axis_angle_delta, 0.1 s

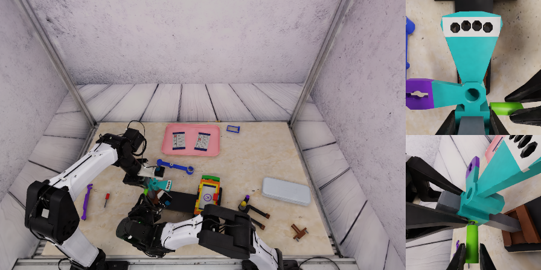R 226 159 122, 93 25 -25, -7 -55 -83, 14. L 283 157 142, -4 -29 -96, -99 17 -1, 32. Camera -133 -67 892, 66 0 -75, 0 -100 0

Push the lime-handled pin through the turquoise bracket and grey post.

right position: 1.6 -1.2 0.5; rotation: -0.02 -0.29 -0.96 3.3; gripper: 1.1
left position: 0.0 0.0 0.0; gripper: 2.8
